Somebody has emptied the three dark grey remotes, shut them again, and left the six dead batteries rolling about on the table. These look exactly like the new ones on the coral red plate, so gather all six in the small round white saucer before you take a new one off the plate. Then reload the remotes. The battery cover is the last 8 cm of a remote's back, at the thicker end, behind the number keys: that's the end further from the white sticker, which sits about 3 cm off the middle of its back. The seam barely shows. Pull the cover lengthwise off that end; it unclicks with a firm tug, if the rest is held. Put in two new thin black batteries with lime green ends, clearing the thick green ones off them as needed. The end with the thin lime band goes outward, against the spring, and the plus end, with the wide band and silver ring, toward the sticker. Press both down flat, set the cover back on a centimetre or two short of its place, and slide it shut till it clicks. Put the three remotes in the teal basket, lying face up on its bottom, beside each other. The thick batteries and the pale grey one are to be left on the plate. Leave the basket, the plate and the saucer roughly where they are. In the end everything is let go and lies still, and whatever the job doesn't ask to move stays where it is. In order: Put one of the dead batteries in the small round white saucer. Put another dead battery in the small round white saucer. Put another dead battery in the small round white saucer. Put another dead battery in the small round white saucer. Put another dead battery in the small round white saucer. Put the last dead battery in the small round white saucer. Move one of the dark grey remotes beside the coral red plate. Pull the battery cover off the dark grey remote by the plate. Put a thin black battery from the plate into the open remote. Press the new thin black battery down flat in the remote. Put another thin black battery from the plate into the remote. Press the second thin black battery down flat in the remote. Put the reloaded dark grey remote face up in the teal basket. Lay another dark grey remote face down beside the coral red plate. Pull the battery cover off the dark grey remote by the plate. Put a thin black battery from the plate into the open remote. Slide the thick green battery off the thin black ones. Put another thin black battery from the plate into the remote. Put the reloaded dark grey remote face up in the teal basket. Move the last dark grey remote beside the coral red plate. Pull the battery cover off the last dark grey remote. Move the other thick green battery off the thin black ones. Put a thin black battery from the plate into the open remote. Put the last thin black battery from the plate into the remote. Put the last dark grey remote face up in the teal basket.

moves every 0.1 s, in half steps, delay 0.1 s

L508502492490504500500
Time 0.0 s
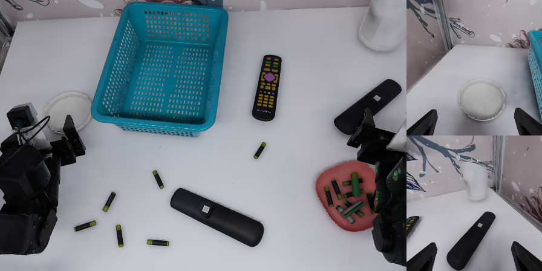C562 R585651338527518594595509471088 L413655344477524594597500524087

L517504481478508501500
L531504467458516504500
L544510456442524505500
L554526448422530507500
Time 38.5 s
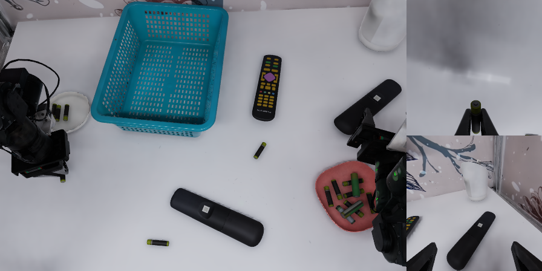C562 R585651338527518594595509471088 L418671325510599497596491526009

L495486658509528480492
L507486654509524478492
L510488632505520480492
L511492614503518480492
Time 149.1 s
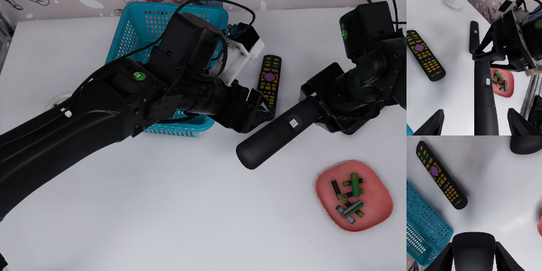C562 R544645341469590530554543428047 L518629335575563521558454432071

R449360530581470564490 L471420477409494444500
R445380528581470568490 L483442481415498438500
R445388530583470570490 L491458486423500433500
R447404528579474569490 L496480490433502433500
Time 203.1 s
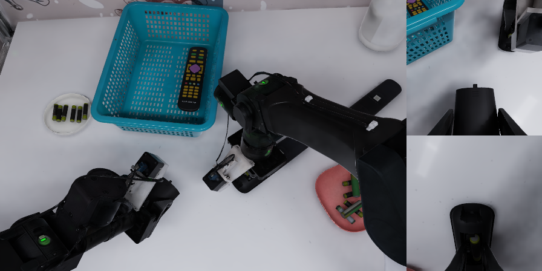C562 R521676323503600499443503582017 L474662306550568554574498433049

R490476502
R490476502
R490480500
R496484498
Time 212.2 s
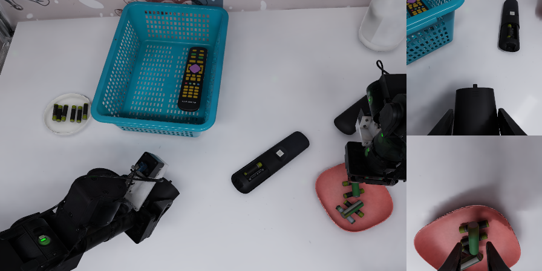C562 R572672313500600498599499487027 L474662306550568554574498433049

R498534492
R498534492
R498530490
R497528488494498500500
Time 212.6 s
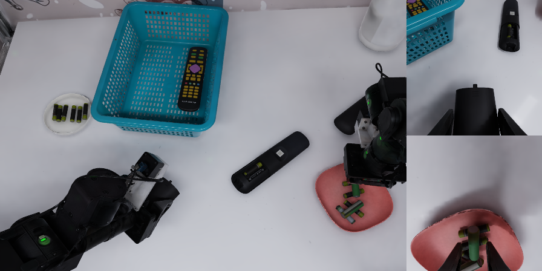C562 R572674314500600500599500487027 L474662306550568554574498433049

R497526486492498500500
R497526484492498500500
R497524484490498500500
R497524484490498500500
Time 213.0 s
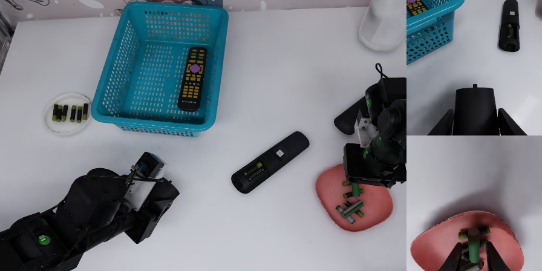C562 R572674314500600500599500487027 L474662306550568554574498433049

R499520486492498500500
R500514490
R500506496
hold
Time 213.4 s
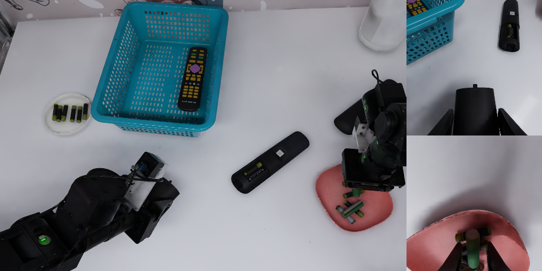C562 R572677312500600497599499487027 L474662306550568554574498433049

R500500500500500502473
R500500500500500502473
R498500500500500502488
R498500500500498500488
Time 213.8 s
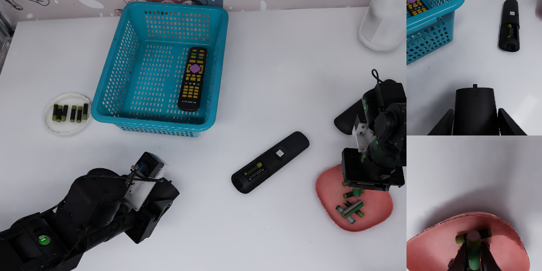C562 R572677313500600497599499488014 L474662306550568554574498433049

R498500500500500500488
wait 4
R500488500
R500476500
R488462497500508500490
R472448497500514500490
R450458498504526500490
R430472495504536500490
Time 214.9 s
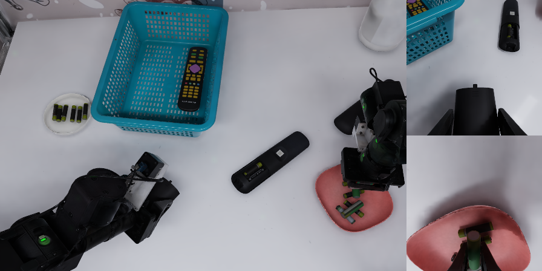C562 R570675312500600495599499485014 L474662306550568554574498433049

R448496492504532500490
R474514495502526500490
R494520496502518500490
R498520504504512500490
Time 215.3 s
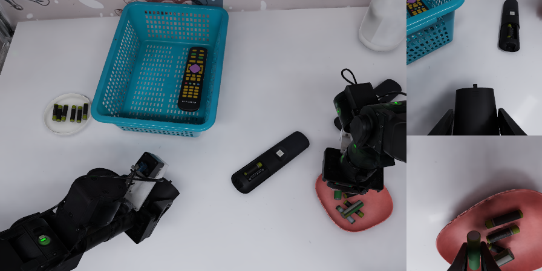C562 R561675310500600495597499475014 L474662306550568554574498433049

R498520506504508500490
R500522506504506500490
R500514506
R500506506
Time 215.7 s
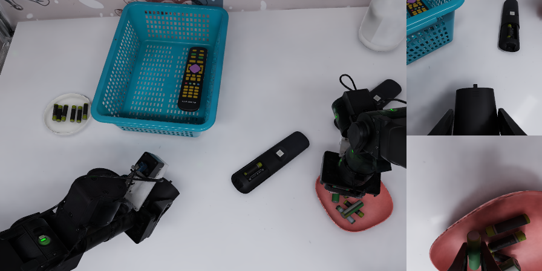C562 R561679310500600496596499472014 L474662306550568554574498433049

R500500508
R500500504
hold
hold
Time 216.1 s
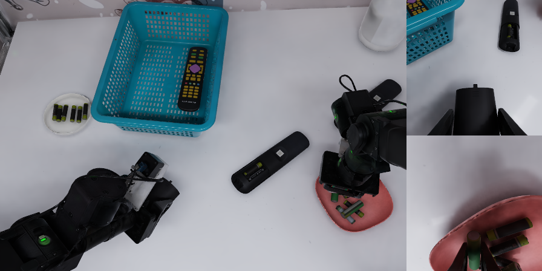C562 R561679311500600497596499472014 L474662306550568554574498433049

hold
hold
R502498500500500500514
R502498500500500500507
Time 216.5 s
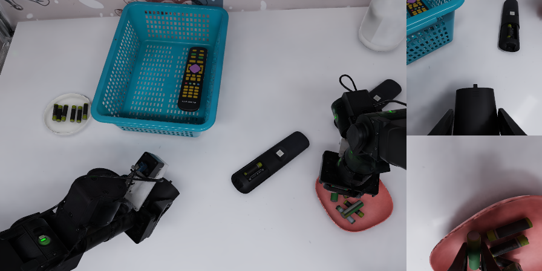C562 R561680311500600497596499471014 L474662306550568554574498433049

R500482500500500500505
R500464500
R504444502500492500500
R506426508502486500500
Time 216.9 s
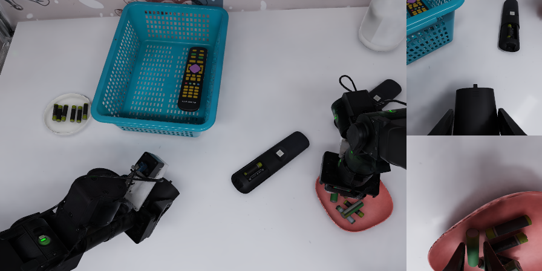C562 R561679310500600496596499471020 L474662306550568554574498433049

R511430512504450502500
R516446505502414502500
R524464501498384500500
R524468503498368500500
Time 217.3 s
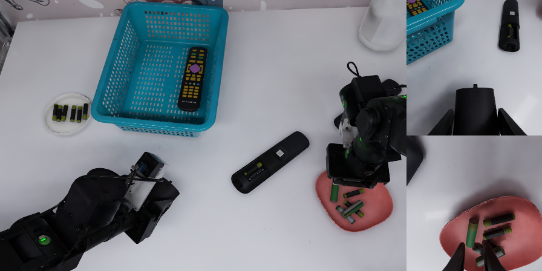C562 R563671312500600497600499493020 L474662306550568554574498433049

R525468511502358502514
R525470513502354502514
R525472511502352502508
R525472511502350500500
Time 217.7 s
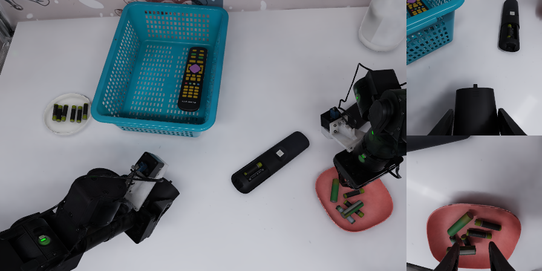C562 R568669313501600498585500553034 L474662306550568554574498433049

R525474511500350500500
R523476511500350500500
R518480509498362500500
R516488505498374500500
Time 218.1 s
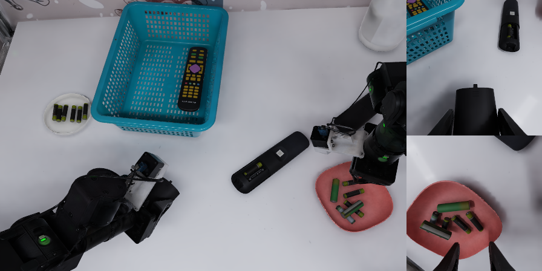C562 R572666316503600501532498595034 L474662306550568554574498433049

R512510501496410500500
R512528499496440500500
R508536500496466502500
R504542498498480502500
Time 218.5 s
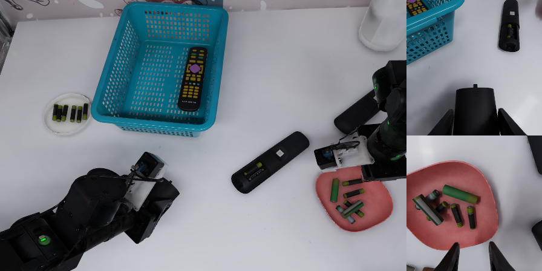C562 R575668317503600501491499600034 L474662306550568554574498433049

R502526500500488502500
R500512502500492502500
R500504504
hold
